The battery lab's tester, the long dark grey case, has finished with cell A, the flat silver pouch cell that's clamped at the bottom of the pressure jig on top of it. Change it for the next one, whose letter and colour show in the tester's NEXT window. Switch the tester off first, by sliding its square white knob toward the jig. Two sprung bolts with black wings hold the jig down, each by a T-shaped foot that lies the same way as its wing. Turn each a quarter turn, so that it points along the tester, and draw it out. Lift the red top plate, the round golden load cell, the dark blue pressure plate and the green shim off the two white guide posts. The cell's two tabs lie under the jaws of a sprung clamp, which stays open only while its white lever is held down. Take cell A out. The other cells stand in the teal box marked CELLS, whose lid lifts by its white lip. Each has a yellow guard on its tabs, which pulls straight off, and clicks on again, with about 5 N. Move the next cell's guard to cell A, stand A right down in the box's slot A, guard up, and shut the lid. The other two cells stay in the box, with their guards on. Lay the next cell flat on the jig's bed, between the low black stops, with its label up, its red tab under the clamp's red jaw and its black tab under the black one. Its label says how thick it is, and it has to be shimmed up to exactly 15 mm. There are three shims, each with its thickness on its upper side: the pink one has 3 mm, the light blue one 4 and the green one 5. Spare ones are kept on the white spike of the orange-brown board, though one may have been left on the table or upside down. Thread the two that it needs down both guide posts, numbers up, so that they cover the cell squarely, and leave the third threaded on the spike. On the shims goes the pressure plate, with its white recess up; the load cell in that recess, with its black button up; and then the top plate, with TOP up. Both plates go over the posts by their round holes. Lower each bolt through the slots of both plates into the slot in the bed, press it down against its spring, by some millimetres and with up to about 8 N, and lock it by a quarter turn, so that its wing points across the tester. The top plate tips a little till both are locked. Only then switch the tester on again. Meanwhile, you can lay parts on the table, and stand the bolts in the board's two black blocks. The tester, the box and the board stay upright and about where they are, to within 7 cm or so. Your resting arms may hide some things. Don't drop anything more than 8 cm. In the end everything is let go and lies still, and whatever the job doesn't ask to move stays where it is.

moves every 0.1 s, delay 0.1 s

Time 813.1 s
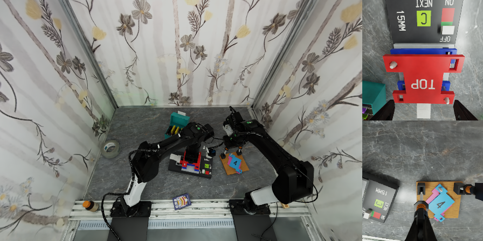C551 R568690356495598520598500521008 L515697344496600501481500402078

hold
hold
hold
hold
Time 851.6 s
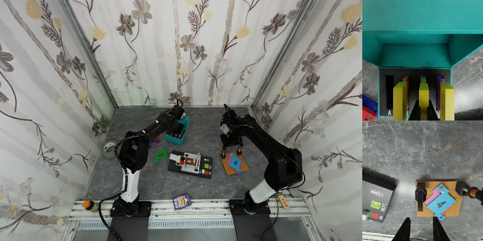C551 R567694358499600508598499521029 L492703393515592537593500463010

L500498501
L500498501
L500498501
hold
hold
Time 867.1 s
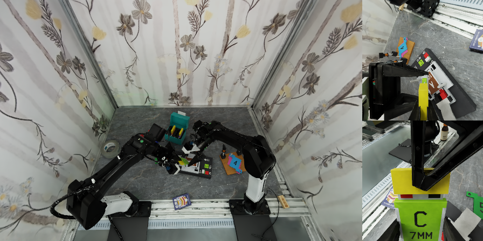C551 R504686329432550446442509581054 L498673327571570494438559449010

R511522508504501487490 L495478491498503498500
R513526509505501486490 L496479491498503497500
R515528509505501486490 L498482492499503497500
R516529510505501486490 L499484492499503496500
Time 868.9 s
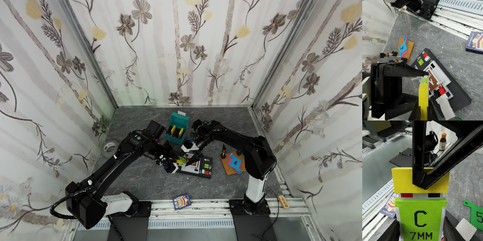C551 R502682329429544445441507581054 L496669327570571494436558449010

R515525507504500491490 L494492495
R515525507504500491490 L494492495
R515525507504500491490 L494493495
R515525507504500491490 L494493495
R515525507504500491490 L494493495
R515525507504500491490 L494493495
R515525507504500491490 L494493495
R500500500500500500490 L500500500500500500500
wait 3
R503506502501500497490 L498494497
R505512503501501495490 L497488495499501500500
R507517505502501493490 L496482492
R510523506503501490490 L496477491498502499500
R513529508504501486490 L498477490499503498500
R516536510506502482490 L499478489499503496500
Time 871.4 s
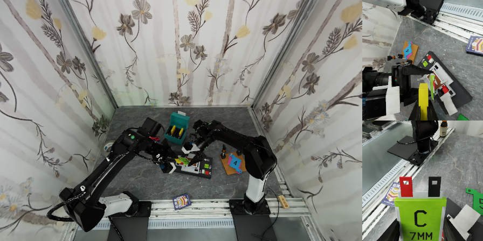C551 R505687330433553448443510582054 L495661324571570494437560451010

R498503501498499503490 L499506500496500503500
R497501501497499505490 L499505501497500503500
R496498500496500507490 L498506502497499504500
R495497500496500508490 L497507503497499505500
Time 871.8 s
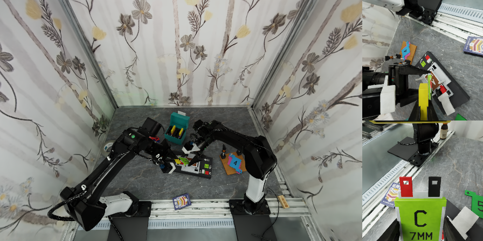C551 R505686330432551447442507581054 L495661324570571493436559451010

R495497499496500507490 L496508504497499505500
R495498501497500506490 L497507503498499504500
R496500502498500504490 L498506502498499503500
R497502502498500503490 L499505501498500503500
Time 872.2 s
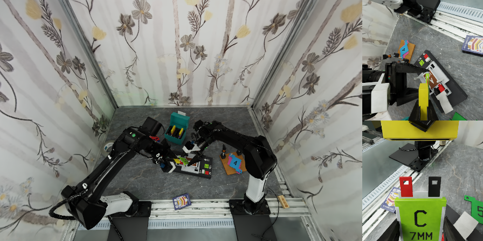C551 R504684329430546446442507581054 L494662325569572493435557450010

R498503502 L499505501498500503500
R498503502 L499505501498500503500
R498504502 L499504501
R498504502 L499502500
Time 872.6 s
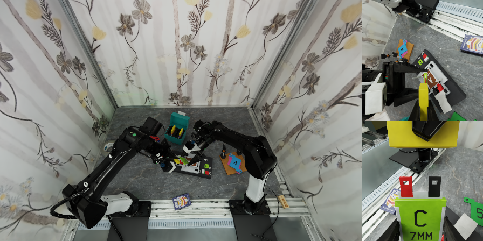C551 R504684329429545446442506581054 L494663325568573492434555449010

R499505502
R500505501
R500503501
hold
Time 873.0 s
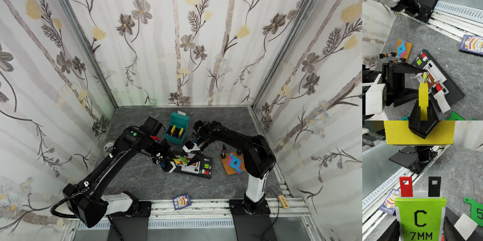C551 R503685330429544445442507581054 L493663325567574492434554449010

hold
hold
R510505510502504494490 L497498504494496501500
R520510520504508488490 L493497508488492502500
R521511520504508487490 L493497508488492502500
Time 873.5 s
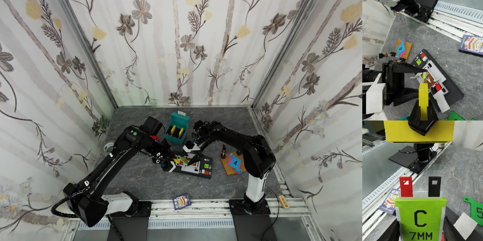C551 R505686332428545447444507583054 L493663327566574492434552446010

R526512524505510482490 L493500506484490502500
R529510525505510479490 L494502504481490502500
R525507522505509481490 L496501502482491501500
R527505527506510480490 L497503504481490500500
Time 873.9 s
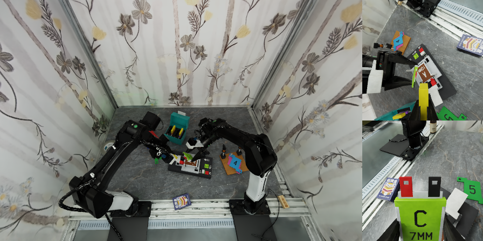C551 R512690340430556455454513588054 L490664332564576489439542433010

R529506530507511478490 L498504503479489500500
R526505525506509481490 L499502502482491499500
R528508528506511479490 L499504503480490500500
R530512529506512478490 L499504503479489500500
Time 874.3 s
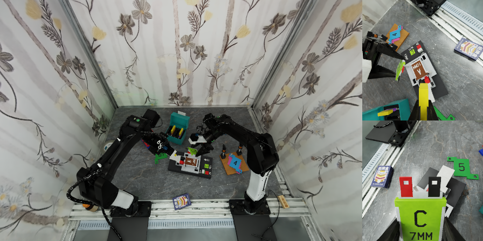C551 R519691347435567464464515592054 L488667335562576484444530422010

R526510526506510480490 L500502502482490499500
R528514529506511479490 L500505503480489499500
R530517532506512477490 L500505502479488500500
R526515527505510480490 L501504502481490499500
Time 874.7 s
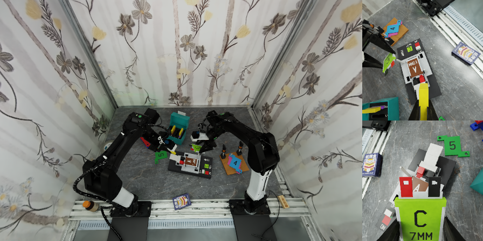C551 R526695355444578473476516596054 L487670339562575479452516414010

R527518529506512479490 L500505502480489500500
R528522531507513478490 L500506502479488500500
R524518528507511480490 L501504501481489499500
R524524530508512479490 L501506502480488499500
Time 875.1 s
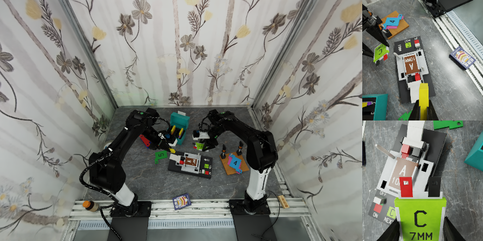C551 R532701360454586478487517598054 L486673341562574475460503408010

R524527531509513478490 L501506502478487500500
R521522528509511481490 L502504501481489499500
R520529525509512479490 L502506501479488500500
R520535523509513477490 L502507501478487500500
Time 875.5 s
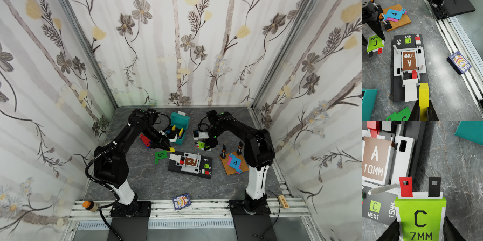C551 R537709366467593486500514599054 L485677344563572470471486405010

R518532518508512480490 L502505500480489500500
R515537515508512479490 L501506501479488500500
R512539514509513478490 L502506501478487500500
R510532514509511480490 L502504500481488499500
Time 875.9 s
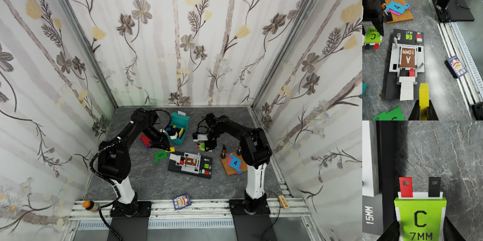C551 R541720369482598492513511599054 L484681347564569466481471406010

R509527513508508485490 L502507500479487500500
R510520513508506490490 L502509500477486500500
R509512512507504492490 L502513501473484501500
R508507510506503493490 L502516502471483502500
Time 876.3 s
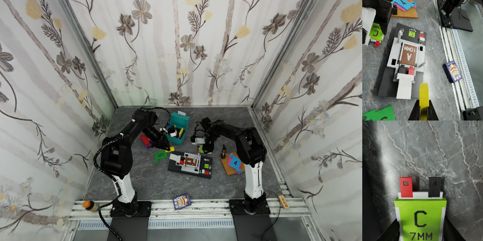C551 R541727369490599495518507598054 L484685349566565463494456411010

R507504509505502494490 L502516500471482502500
R507504508505502494490 L502515499471482502500
R507503508505501494490 L502515498471482501500
R507503507504501494490 L503518498471482501500
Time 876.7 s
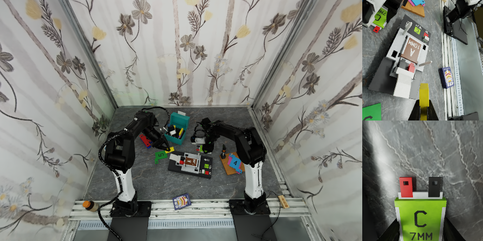C551 R541728370490599496519505598054 L483691350569560459509437423010

R506503506504501495490 L503519498471482502500
R505503504503501496490 L504517497473483502500
R505503503502501496490 L504512497478486501500
R505503503502501496490 L504509496482488499500
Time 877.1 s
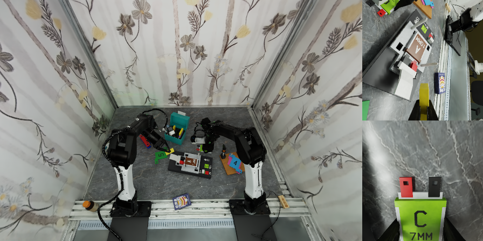C551 R542728371491600498520503598054 L483698351573554457522423440010

R505502501501501497490 L503508496485491499500
R504502500 L503509495486492498500
R504502500 L503509495487492499500
R504502500 L503509494487493499500
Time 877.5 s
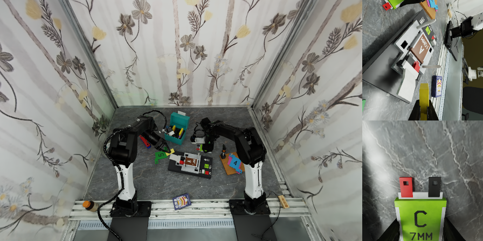C551 R542728371492600499520503598054 L483701351574552458527419448010

R504502500 L502508495488493499500
R504502500 L502506495489494498500
R504502500 L502504494491495498500
R504502500 L502501494492496497500
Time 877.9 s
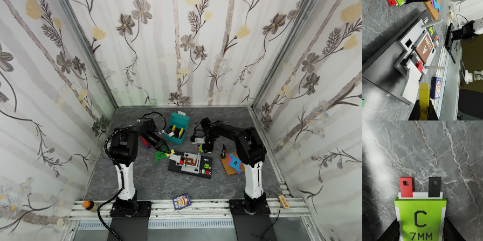C551 R542728371492600499520503598054 L483703351575551458530417452010

R504502500 L503500494493496497500
R504502500 L502499494493497497500
R504502500 L502500494493497497500
R504502500 L502499495494497498500
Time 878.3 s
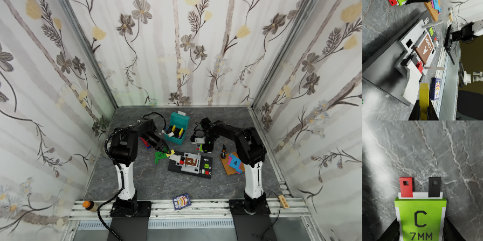C551 R542728371492600499520503598054 L483703351576549458529416454010

R504502500 L501499495495498499500
R504502500 L501498497496499499500
R504502500 L500498498
R504502500
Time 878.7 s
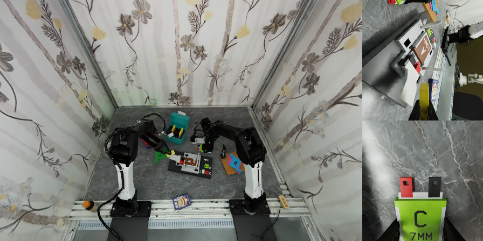C551 R542728371492600499520503598054 L484703350578546458529414458010

R504502500
R504502500
R504502500
R504502500
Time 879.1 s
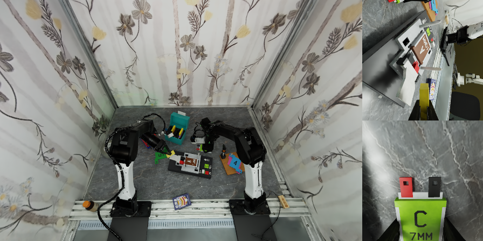C551 R542728371492600499520503598054 L484703349578545457529413460010

R504502500
R504502500500500497517
R504502500500500497517
R504502500500500498515
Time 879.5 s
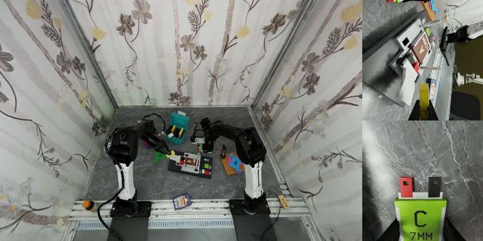C551 R542728372493600500520502598061 L484703349578545457529413460010

R501501499
R500501498
R500501498
R500487498
R499472498
R500453489499500500500
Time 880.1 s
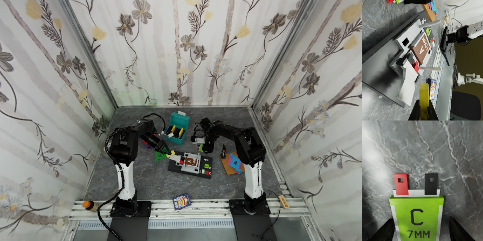C551 R543728372496600500520501598069 L484703350578546457528413459010

R501435482
R493428469502500500505
R482427459504499501505
R472443458503499500505
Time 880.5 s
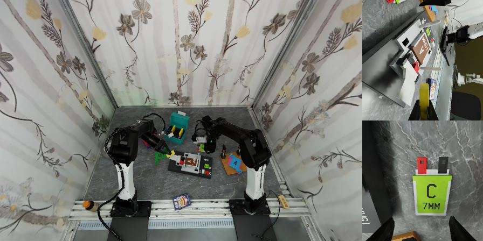C551 R543716366498600498520503598072 L484703350578546457528413459010

R469460461
R470472467
R480477481501504501500
R475477486503504502500
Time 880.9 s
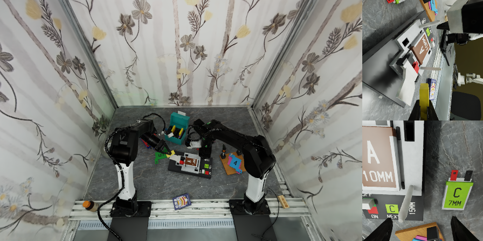C551 R533708351501600496517503599076 L484703350578546457528413459010

R471477488504504502500
R467479487504503502500
R469482486503502502500
R477491490501502501500
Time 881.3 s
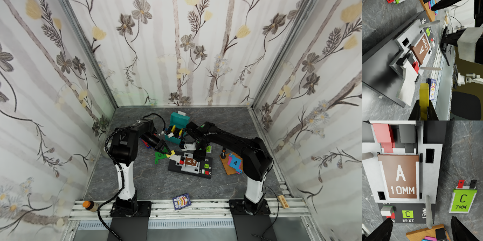C551 R525705348501600499518501598076 L484703350578546457528413459010

R483496495501503501500
R485498498501503501500
R485496499502502502500
R485494500503501503500
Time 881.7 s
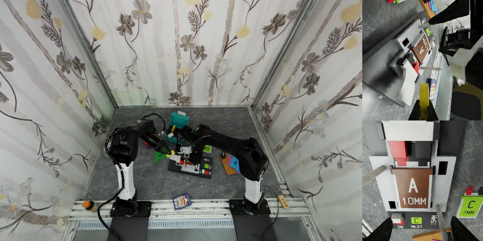C551 R521707344504600497520502598076 L484703350578546457528413459010

R485493501503500504500
R485493501503500504500
R485494501503500504500
R485494501503500503500
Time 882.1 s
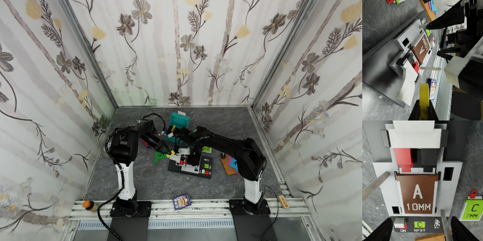C551 R519708343504600497520502598076 L484703350578546457528413459010

R488493502503500504500
R490491504502500504500
R491490505502500504500
R492490504502500504500
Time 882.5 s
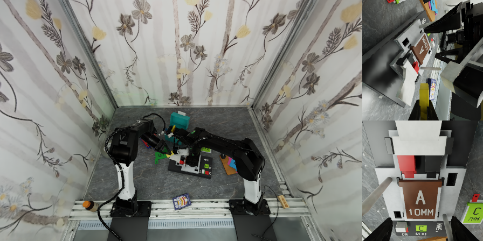C551 R518709342504600498520502598076 L484703350578546457528413459010

R492489504502500504500
R492489504502500504500
R493489504502500504500
R495491502501500503500
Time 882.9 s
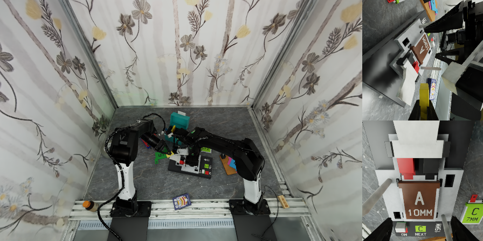C551 R517709343503600499520501598076 L484703350578546457528413459010

R497494500
R498496499
R499497499
R500497499
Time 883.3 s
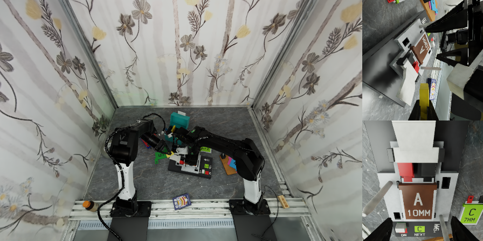C551 R516708344501600499520501598076 L484703350578546457528413459010

R500497499
R501497499
R501497500
R500497500
R500497500
R500498500
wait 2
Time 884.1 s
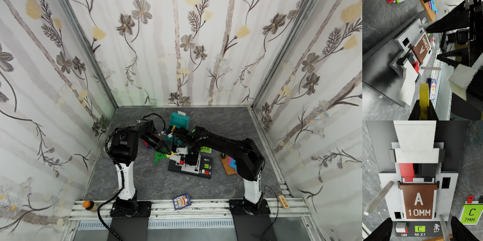C551 R516707344500600499520501598076 L484703350578546457528413459010

hold
hold
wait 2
L499509504502501500500
L499517507
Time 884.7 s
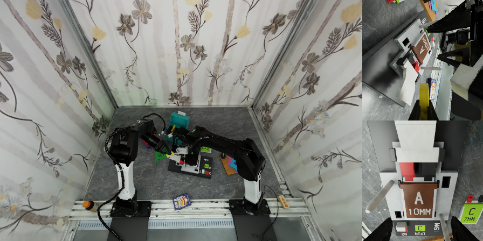C551 R516707344500600499520501598076 L484703350578546457528413459010

R498509499 L497522507
R497516498 L496521505503501500500
R496521498 L496515503504501500500
R498524497 L497514502504501500500
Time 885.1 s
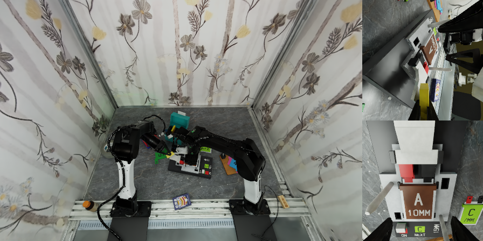C551 R515707344499600500520500598076 L483708351578546457529413460010

R500524497 L498517500503501500500
R501523497 L498519499
R502521497 L498518498
R502521497 L499514498
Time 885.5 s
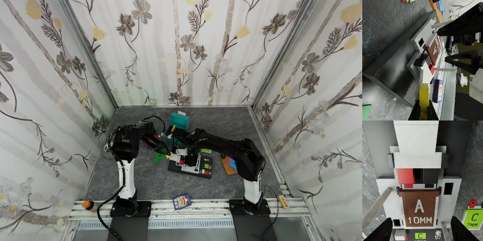C551 R515711343499600500520500598076 L482711352578546458529413459010

R502522497 L499511498503502500500
R503523496 L499510498502502500500
R503522496 L499510497
R503519496 L499510497
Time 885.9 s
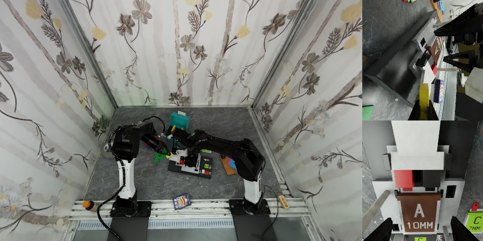C551 R515713343498600501520500598076 L482711352578546458529414459010

R502517497 L499509497
R502516497 L500508497
R503516496499500497500 L500506498
R503516496498500497500 L499504498
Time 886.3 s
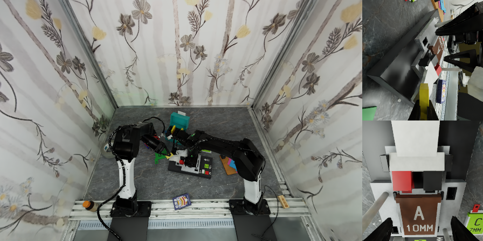C551 R515714343498600501520499598076 L482713352578546458528414457010

R503514496498500497500 L499502498
R502510499499500498460 L499501498
R501505500500500499460 L499501498
R501502500500500499460 L499500498
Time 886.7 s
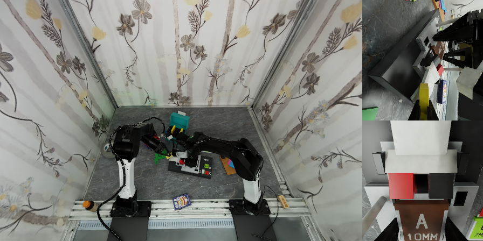C551 R515717342500600500520500598054 L482713352578546459528414457010

R501501500500500499460 L499500498
R501501500500500499460
R501501500500500500460
hold
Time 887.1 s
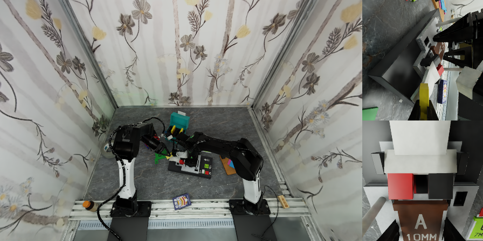C551 R515717342500600500520500598054 L482713352578546459528414457010

hold
hold
hold
hold
hold
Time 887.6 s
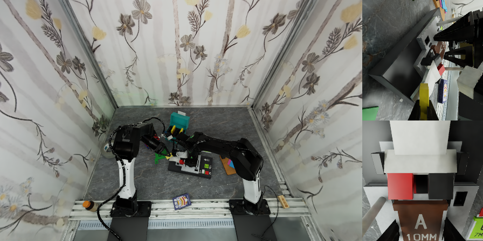C551 R515717342500600500520500598054 L482714352578547458528414457010

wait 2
R503498499
R505495499
R509491498
R513488497
R511475497
R507463497
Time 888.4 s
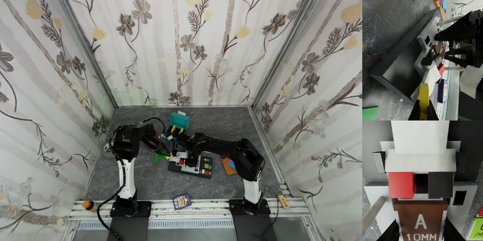C551 R515717342499600501520499598054 L482714352578547458528414457010

R506449497497502503490
R504436497496503508490
R500440500497504512490
R495431502497506519490 L500489500
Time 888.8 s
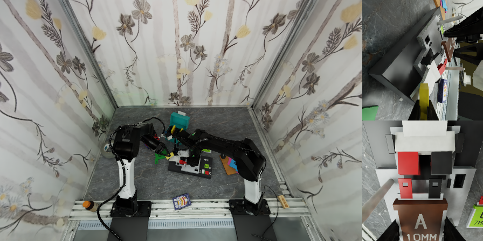C551 R518710341501600496522504597054 L482714352578547458528414457010

R494428500495507524490 L500479500
R494425499492509527490 L497463501500498500500
R494421498491509529490 L495450504501497501500
R491419498491509530490 L497438508500490503500
